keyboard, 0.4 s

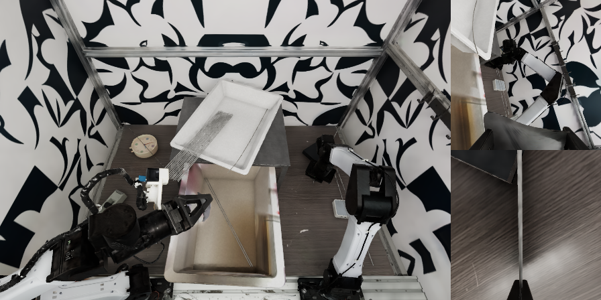R 397 873 520, 9 98 15, 85 1 -53, 2. L -47 494 232, 80 17 57, 38 -89 -26, 61. Camera 903, 1 79 61, 100 -1 0

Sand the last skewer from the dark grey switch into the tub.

R> a9 r76 s32 i5 q2 l2 x2 L> x4
